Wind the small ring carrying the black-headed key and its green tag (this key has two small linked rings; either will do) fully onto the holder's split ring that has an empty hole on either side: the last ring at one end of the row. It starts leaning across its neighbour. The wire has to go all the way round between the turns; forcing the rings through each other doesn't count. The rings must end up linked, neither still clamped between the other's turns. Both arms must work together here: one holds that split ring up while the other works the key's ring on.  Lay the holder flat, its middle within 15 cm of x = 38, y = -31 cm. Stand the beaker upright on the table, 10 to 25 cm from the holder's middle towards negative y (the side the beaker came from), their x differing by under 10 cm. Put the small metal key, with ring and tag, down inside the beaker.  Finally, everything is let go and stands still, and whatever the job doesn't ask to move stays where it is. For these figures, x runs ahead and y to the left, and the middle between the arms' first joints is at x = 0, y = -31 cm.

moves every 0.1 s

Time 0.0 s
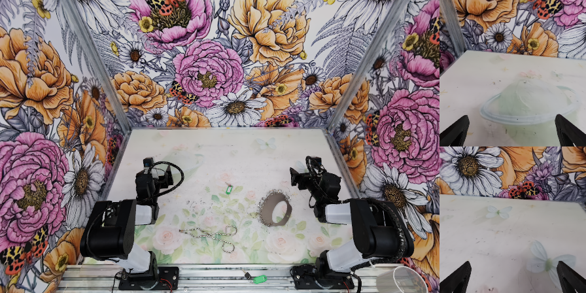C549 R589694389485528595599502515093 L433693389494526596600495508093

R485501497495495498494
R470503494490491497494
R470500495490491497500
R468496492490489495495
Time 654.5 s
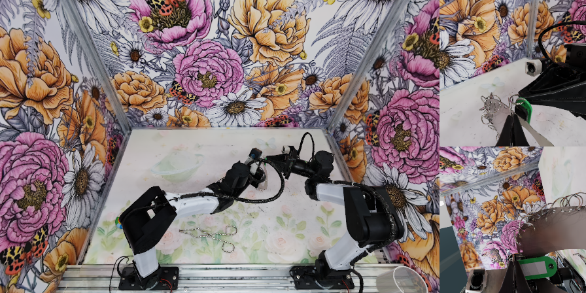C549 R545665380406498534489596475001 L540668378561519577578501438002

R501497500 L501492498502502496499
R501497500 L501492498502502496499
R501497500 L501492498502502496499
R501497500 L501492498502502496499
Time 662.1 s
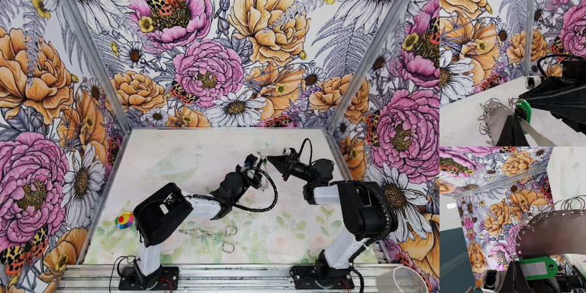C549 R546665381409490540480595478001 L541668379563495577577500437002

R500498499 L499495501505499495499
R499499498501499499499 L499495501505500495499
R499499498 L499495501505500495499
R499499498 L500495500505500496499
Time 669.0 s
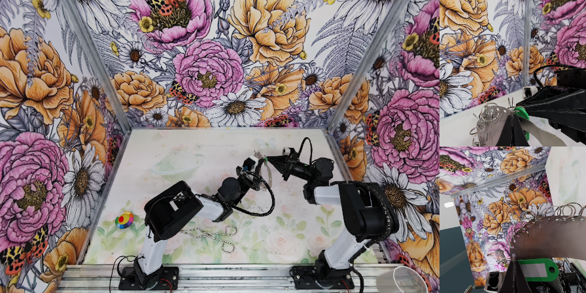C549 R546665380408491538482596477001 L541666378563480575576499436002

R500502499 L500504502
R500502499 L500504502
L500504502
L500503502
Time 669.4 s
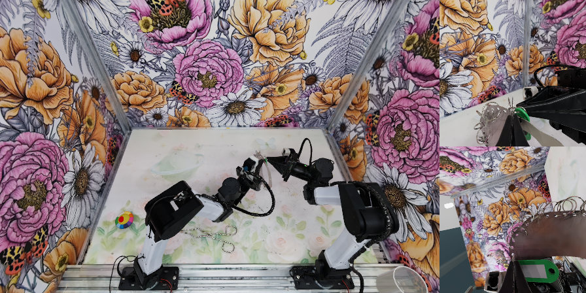C549 R546666380408492538482595476001 L541666378563481575576499436002

L499502502
L499502502
L499502502
L499502502
L499502502
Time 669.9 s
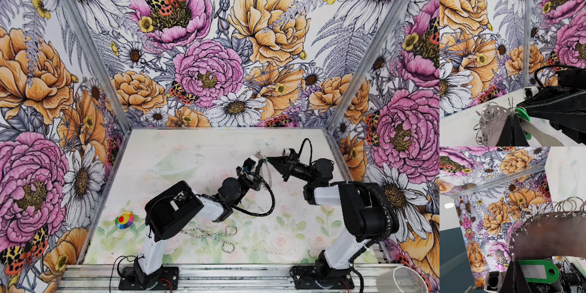C549 R546666380408491538481595477001 L541666378563481575576499436002

L499502502
L499502502
L499502502
L499503501
L499503501
L499503501
L499503501
L499503501
L499503501
L499503501
L499503501
L499503501
L499503501
L500503501
L499503501
L500502501
L500502501
L500502501
L500502501
L500503501
L500502501
L500502501
L500502501
R500500501 L500502501
L500502501
R500500502 L500502501
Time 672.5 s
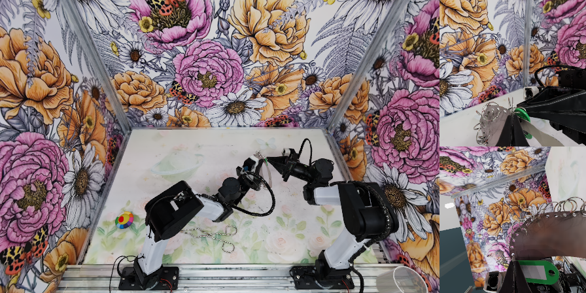C549 R546666380408491539481595477001 L541666379563481575577499436002

R500499502
R499498502
R499498502
R499497503
R499497503
R500497504
R500497504
R500497504
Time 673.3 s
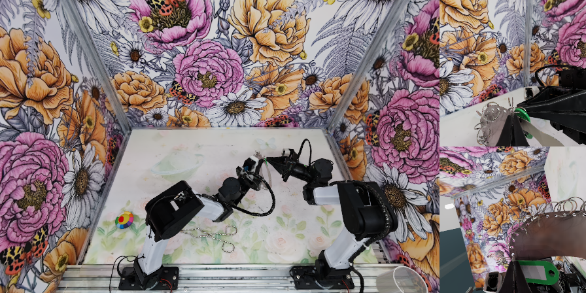C549 R546667380408492539481595476001 L541667379563482576577500436002

R501496505
R501495505 L500498499
R501495505 L500498499
R502496506 L500498499
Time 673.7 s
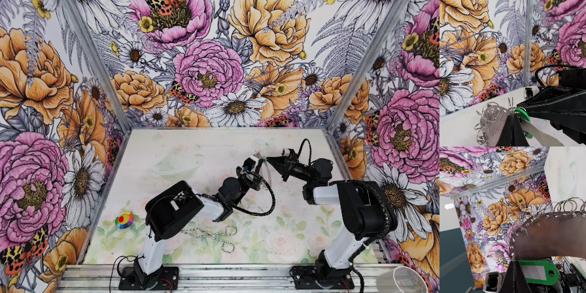C549 R545667380408492539481595476001 L541667379563482576577500436002

R502496506 L500498498
R502496506 L501498498
R502496505 L501498498
R502496505 L501498498
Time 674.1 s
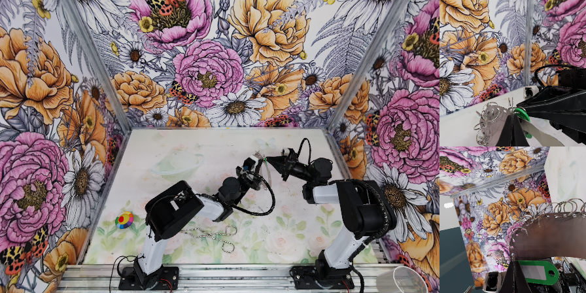C549 R545667381408492538482595477001 L541667379562482576577499437002

R502496504 L501498498
R502497503 L501499497
R501498502 L501500497
R501498501 L501500497
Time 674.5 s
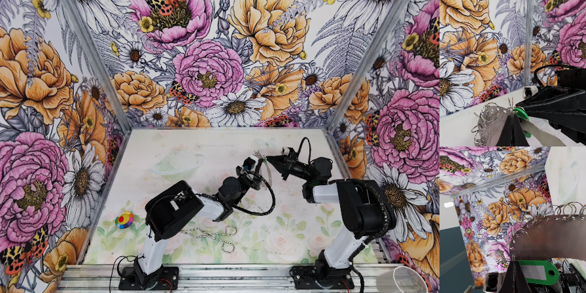C549 R545666381408491538482596477001 L541667379562482576577499437002

R501498501 L501500498
R501498502 L501500497
R501498501 L501500497
R501498501 L501500497
R501498501 L501500497
R501498501 L501500497
R501498501 L501500497
R501498501 L501500498
R501498501 L500500498
R501498501 L500500498
R501498501
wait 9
R501499501501501500514
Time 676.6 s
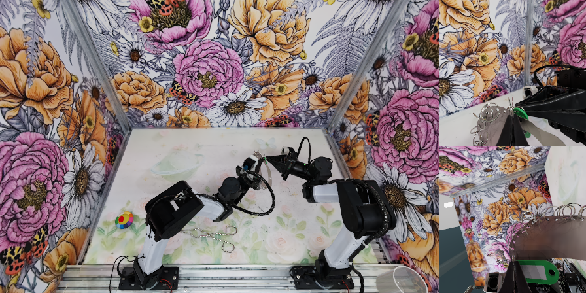C549 R545666381408492537482595476003 L541667379562481576577499437002

R501499501501501500505
hold
R500498500 L500504500
R501498499502501500505 L501506500
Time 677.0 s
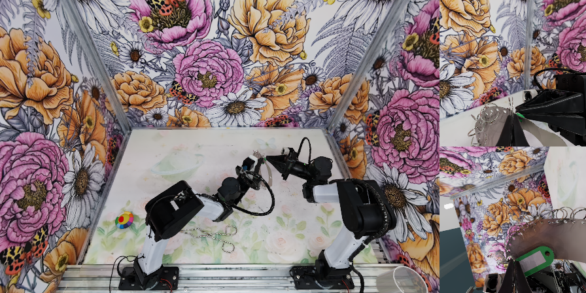C549 R545667382408492538482595475003 L541665379562479576577499437002

R501498499502501500505 L501505500
R503498498502500500505 L501504500
R505498497 L501504501
R507498495 L501504501
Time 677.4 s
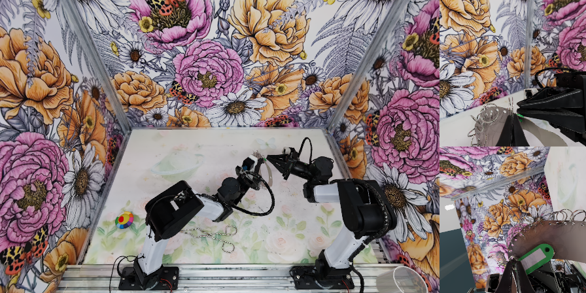C549 R547667382408492539481595475006 L541666379562479576577499437002

R508499492 L501504501
R513500487 L501504500
R516501484503498500500 L501504500
R515500482503497500500 L501504500
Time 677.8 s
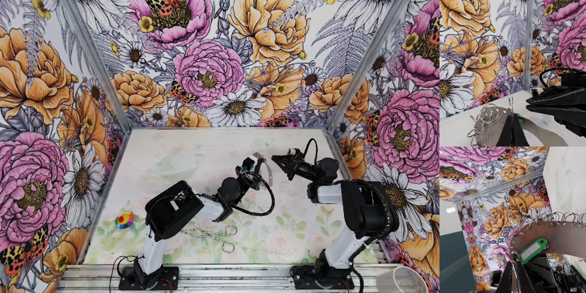C549 R552668382409493542481595475006 L541666379562479576577499437002

R511498482503497498500 L501504501
R504497484503496498500 L501504500
R500498486503496499500 L501504500
R497500488502496499500 L501503500
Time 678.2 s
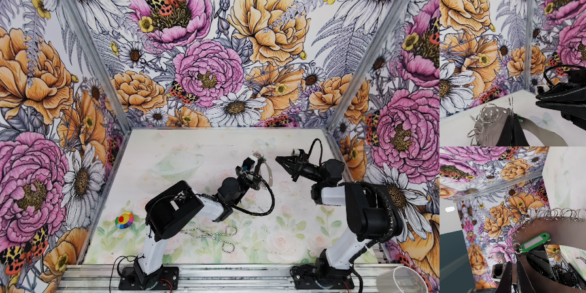C549 R555667380409493541482595476006 L541666379562480576577499437002

R497500489502497499500 L500503501
R497500490502497499500 L500503501
R497500490502498499500 L501503500
R498500490502498499500 L501502500
R498500491502498499500 L501503501
R498500491502498499500 L500503501
R498500491502498499500 L501502500
R498500491502498499500 L501502500
R498500491502498499500 L501502500
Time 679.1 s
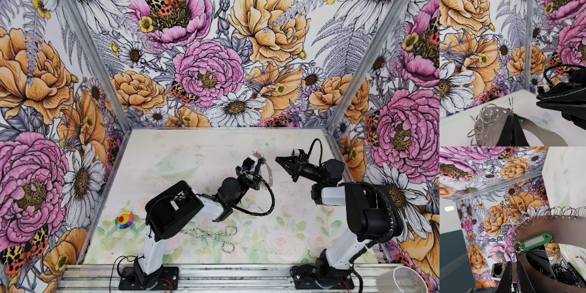C549 R555667380409493541482595476006 L541666379562480576577499437002

R498500491502498499500 L500502501
R498500493 L500502501
R498500495
R499499497
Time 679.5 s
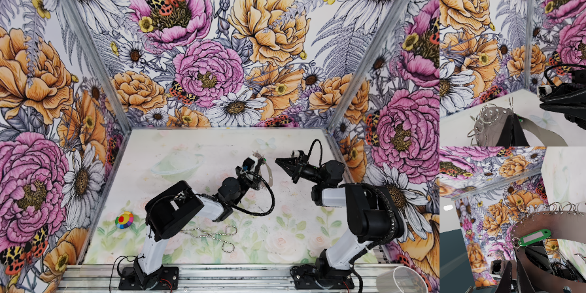C549 R555667378408494539483595475006 L541666379562481576577499437002

R499499498
R499499498
R499499498
R499499498
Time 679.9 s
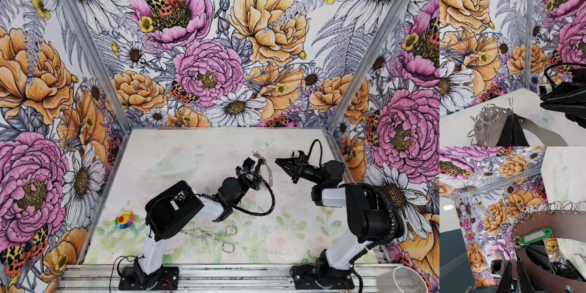C549 R554667378408494539483595475006 L541667379562482576577499437002

R499499499
R499499499
hold
R509499511502506498500 L506503502498500502499
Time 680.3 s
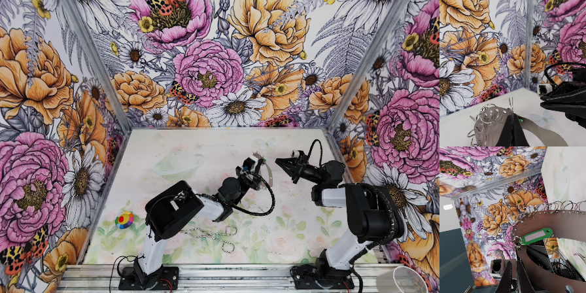C549 R555667378408494539483596476006 L541667379562482576577499437002

R520499522503513495500 L511508504495500505499
R522499526503514495500 L512508506494500505499
R528500533502518493500 L515507508492500506499
R531502536502520491500 L516508509491499506499
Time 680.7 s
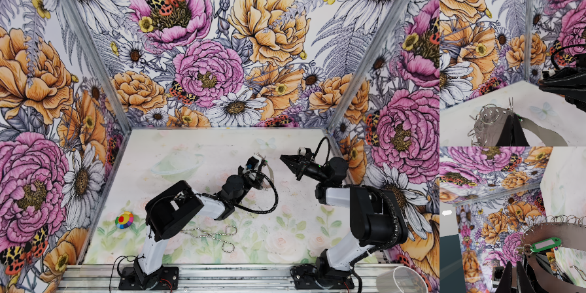C549 R561667384414497550486597482006 L544671381564491577577501436002

R527503531500518492500 L514507508492499505499
R531505530500519490500 L514509508491499506499
R535508530499520488500 L515512509489499507499
R530506525499516490500 L513509509491499506499
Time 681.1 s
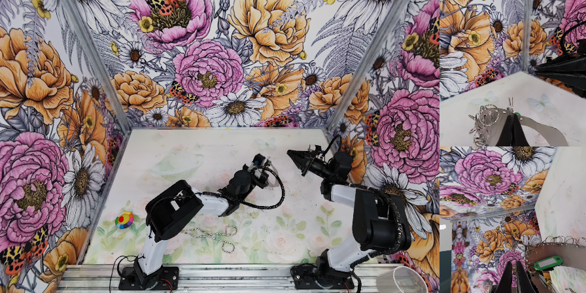C549 R570669391424504565492598484006 L548673382565502576576501435002

R533507523498517487500 L512511507491498507499
R536509521497517485500 L511517506489498508499
R542511518496519481500 L508519502488498509499
R546512515495519479500 L504519500488498509499
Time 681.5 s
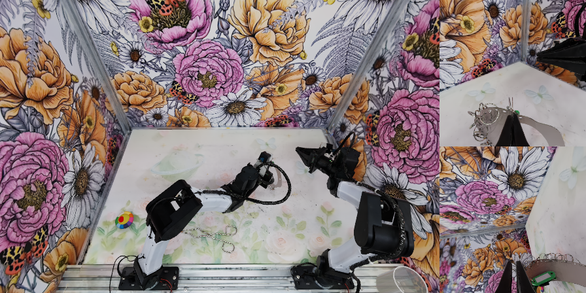C549 R581671396437515576504598483006 L551677383564514575576501435002

R546516509493517477505 L496517495489497508499
R545518504491516476505 L492511491491497507499
R544519497489514476500 L487503487493497505499
R542519491487512475500 L484501484493497505499
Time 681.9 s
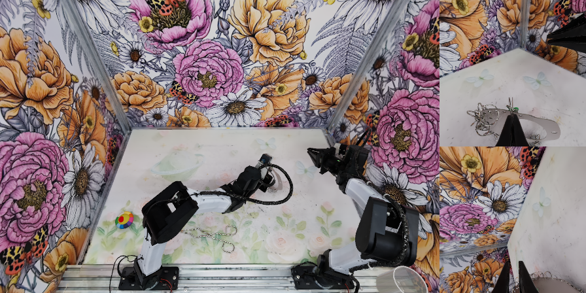C549 R595675397456533583522594474011 L550680379563526573576500435002

R541518484485509475500 L480506482493497506499
R540517480484508475500 L479509482492497506499
R537517473482505475500 L477513480492497507499
R534517468481503476500 L477515479491497507499
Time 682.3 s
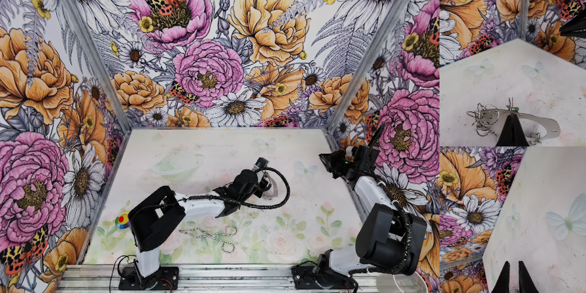C549 R607679391473553580541582460011 L544681372562534571575500434002

R530516462479501477500 L476519477491497508499
R528515458478499477500 L475524476490497510499
R518511468483498484500 L481523484492497509499
R515508465483497485505 L481529484491497510499
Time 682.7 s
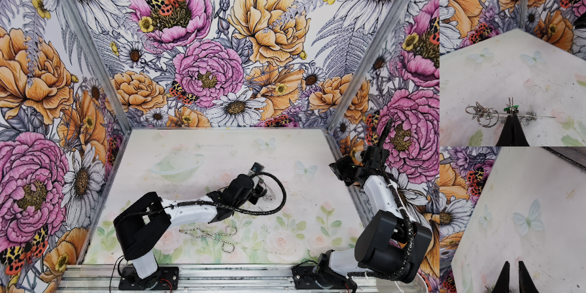C549 R615682381485570570555565448012 L539682365560541569575499434002

R515507461482496485505 L479533483490496510499
R513503467485497488500 L481532485491497510499
R512501463484495488500 L479538483490497512499
R510501459482494488500 L477545483488497514499
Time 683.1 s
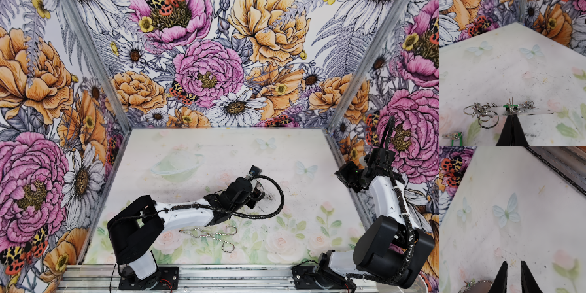C549 R619683371492580559565550442015 L536683361560544567575497434002

R509501463483495490500 L477545485489497514499
R507499459482493491500 L476552484488497516499
R505498454481492491500 L477552484488497515499
R504498458482493493500 L482541487490497512499
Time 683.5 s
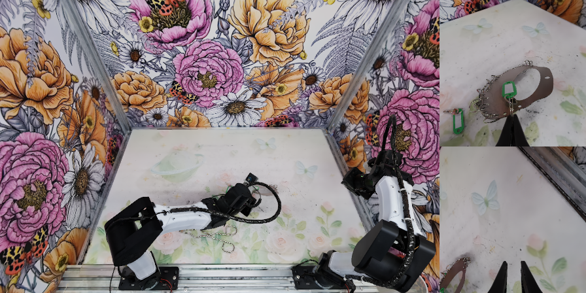C549 R622683360497589546572534440015 L531693356554556562576499435002

R501496454481491493500 L485536489491497510499
R500495452480490494500 L486535490492497509499
R499496455482491495500 L487534491493498509499
R497494452481490496500 L488536491493498508499
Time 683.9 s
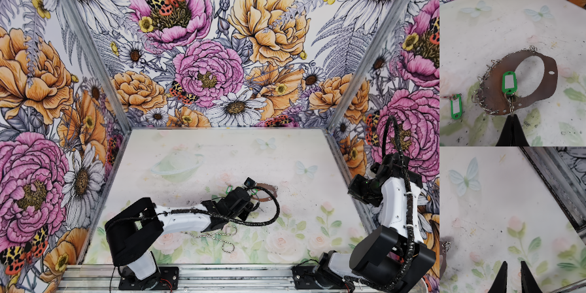C549 R623682348500595532579520442015 L528698354551562560577499436002

R495492449480489497500 L489537492494498507499
R495491453481490497500 L490536493495498507499
R496491450481489498500 L492536494496499506499
R497492447481488499500 L494532496497499504499
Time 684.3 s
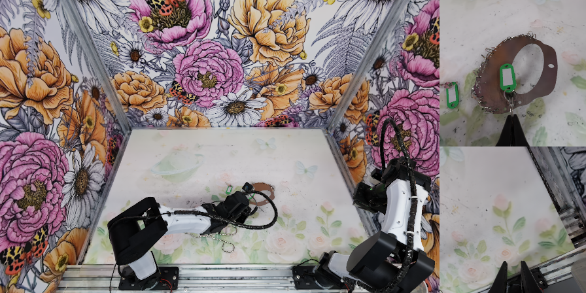C549 R622680336501598519585509449015 L526705351549566558577500436002

R498492452483489500500 L496528497498499503499
R502493452485488501507 L496526497499499502499
R505495451487487501507 L497525497
R507496454488488501500 L497523498
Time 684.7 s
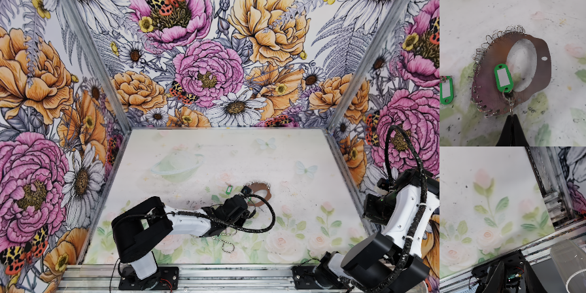C549 R626678323502600508589502455022 L525709350549566557576499435002

R508498455490487502505 L496522498499498503499
R509502455492487503505 L496520498499498503499
R512504453493487503500 L495521498499498503499
R504504466494488504500 L494520499499498503499
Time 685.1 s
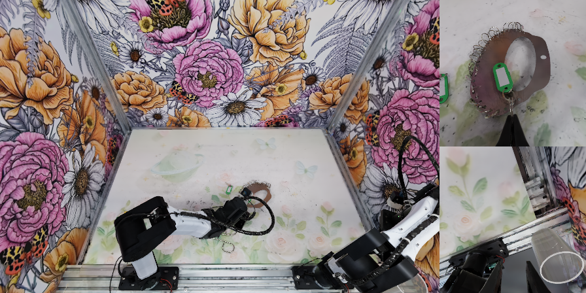C549 R633678310504600504592498460026 L525711350550565557576499435002

R501507468495487505505 L493521499499498504499
R501508465496487505505 L493521499499498504499
R504510458497489505500 L493521498498498504499
R502508468497489505500 L493521498498498504499
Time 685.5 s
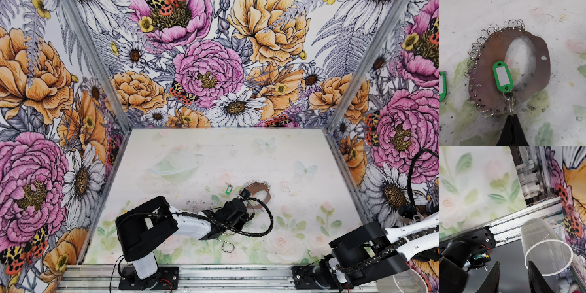C549 R636680298504600502594497466031 L525712349550565557576498435002

R498506474498488504500 L493520499498498504499
R495506477498489505500 L494519499498498504499
R493507477498491506500 L494518499498498505499
R493506481499492506500 L494518499498498505499
